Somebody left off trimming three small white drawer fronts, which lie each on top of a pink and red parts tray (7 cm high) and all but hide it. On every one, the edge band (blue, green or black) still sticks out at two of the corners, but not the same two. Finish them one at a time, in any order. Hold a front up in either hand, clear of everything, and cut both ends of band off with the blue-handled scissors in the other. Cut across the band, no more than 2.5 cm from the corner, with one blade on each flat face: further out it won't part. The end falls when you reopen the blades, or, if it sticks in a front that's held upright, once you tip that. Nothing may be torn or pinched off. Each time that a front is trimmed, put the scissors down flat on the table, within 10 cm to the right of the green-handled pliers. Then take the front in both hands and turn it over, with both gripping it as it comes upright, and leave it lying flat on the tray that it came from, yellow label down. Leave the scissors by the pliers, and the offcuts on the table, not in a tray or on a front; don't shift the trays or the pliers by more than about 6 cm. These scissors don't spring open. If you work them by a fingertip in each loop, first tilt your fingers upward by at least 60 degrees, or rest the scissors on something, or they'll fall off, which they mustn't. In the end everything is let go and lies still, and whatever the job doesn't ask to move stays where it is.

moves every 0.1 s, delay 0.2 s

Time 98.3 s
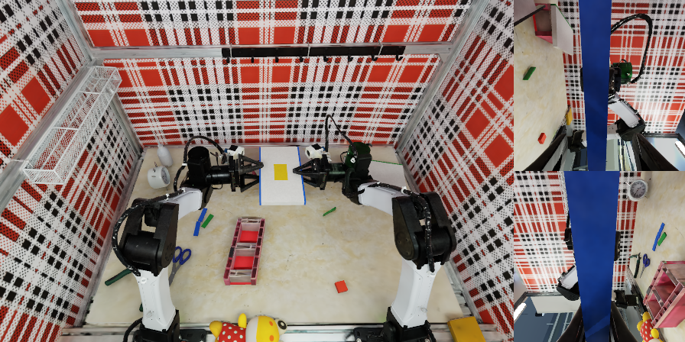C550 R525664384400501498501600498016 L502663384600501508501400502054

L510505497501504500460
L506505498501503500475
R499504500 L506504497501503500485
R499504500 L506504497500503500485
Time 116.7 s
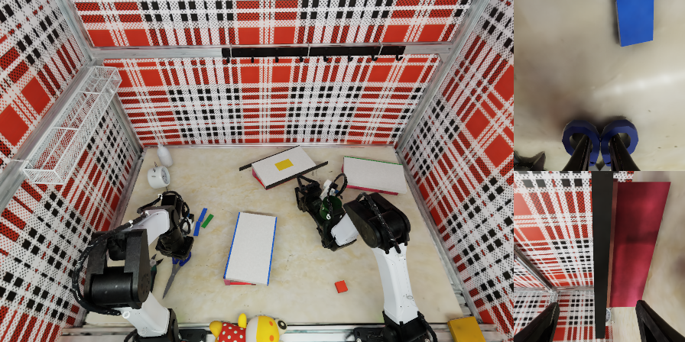C550 R534702404455502589501600498071 L434722341500600497597500477017

L500500500
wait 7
R498500504 L500493500
R496502507 L500485501
R492502514 L502471503501500500490
R489500521500501501500 L504459506502500499490
R486497525 L516451518510502497490
R485498526 L527449524515503495490
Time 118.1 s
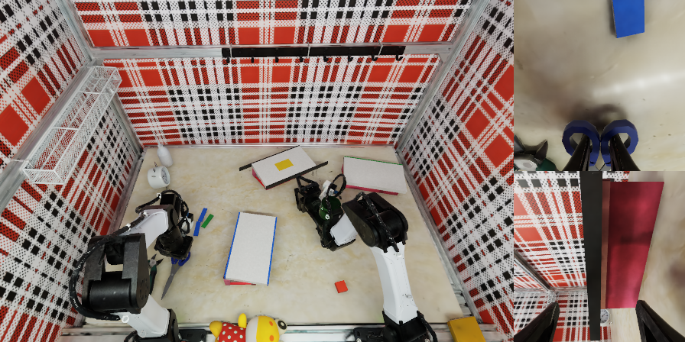C550 R533704406455503589501600498071 L434717340499600498597500477017

R487501523 L543450530521504491490
R489502521 L553450536525505488490
R491503516 L558449541529506486490
R492502513 L560445547532506484490
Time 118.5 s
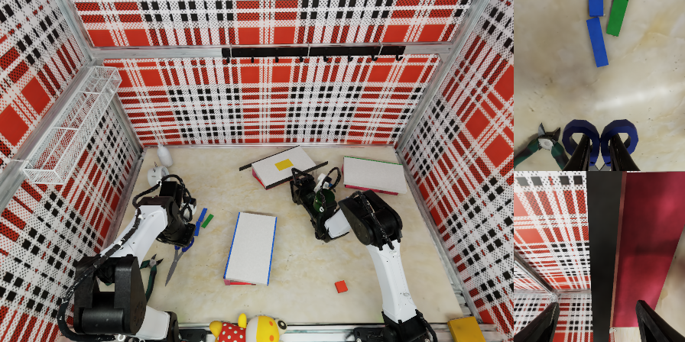C550 R530702413455500589500600500071 L441703347503599514596501473017

R494502509498500500480 L562441550534506482490
R495502506498500500480 L564436552535507481490
R496501505499500500472 L566431552536507480490
R496499505499500500482 L568425552537508479490
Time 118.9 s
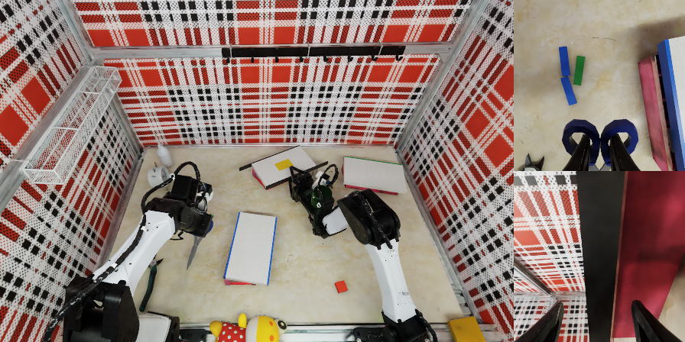C550 R528703416455501589500600499058 L457691355516591538594498466017

R496498505499500500476 L569419550538508477490
R496498505499500500484 L569413548539508476490
R496498504500500500472 L570407545540508475490
R497500502500500500479 L570403543540508474490
